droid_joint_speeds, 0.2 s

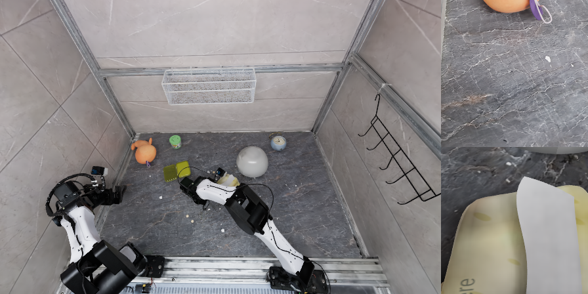R joints 57 140 107 -59 52 92, 357 2 33, 64 -46 -62, -57 -82 2, 67. L joints 51 59 42 -35 37 38, 247 447 177, 78 0 -63, 0 -100 0, 94. Camera -99 -57 876, 64 8 -76, 8 -100 -4

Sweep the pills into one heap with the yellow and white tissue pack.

[0.00, 0.30, 0.58, -0.28, -0.01, -0.01, 0.72, 0.00, 0.00, 0.00, 0.00, 0.00, 0.00, 0.00]
